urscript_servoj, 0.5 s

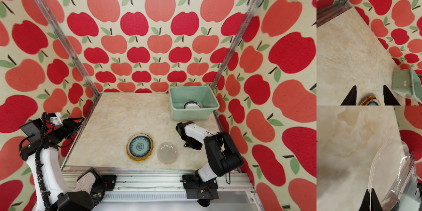R joints 20 93 48 -68 35 56, 186 -337 52, -12 -65 -75, -46 -63 63, 4. L joints 43 53 57 -45 43 -26, 263 385 266, 86 -14 -49, 32 -60 73, 40. Camera -53 -54 793, 63 0 -77, 0 -100 0
servoj([0.3462, 1.6191, 0.8312, -1.1901, 0.6048, 0.9857]) # right
rq_move(245) # right
servoj([0.7455, 0.9319, 0.9862, -0.7922, 0.7546, -0.4477]) # left
rq_move(145) # left

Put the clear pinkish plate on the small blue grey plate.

servoj([0.3915, 1.6117, 0.8674, -1.2677, 0.6046, 0.9873]) # right
rq_move(255) # right
